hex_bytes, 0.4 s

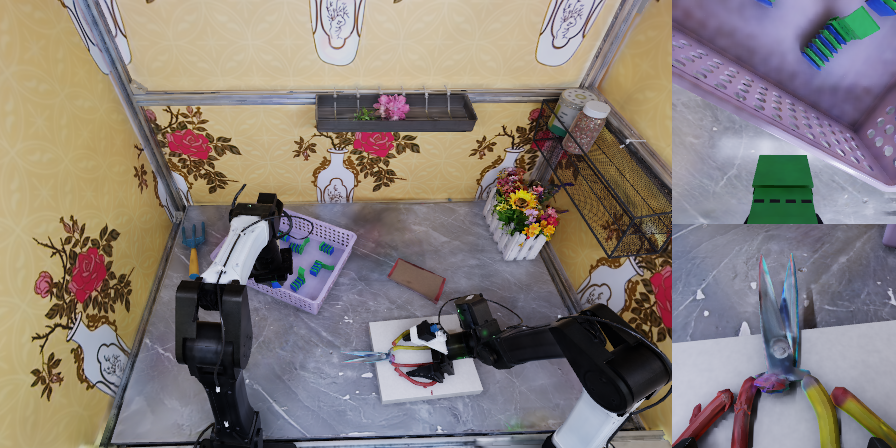R 171 869 367, -87 49 2, 3 0 100, 81. L -148 765 505, 4 100 7, 99 -5 10, 22. Camera 910, 0 74 67, 100 0 0

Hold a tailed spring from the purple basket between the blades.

8008008008008008001C95D58EA8587F67BA7CCCF9
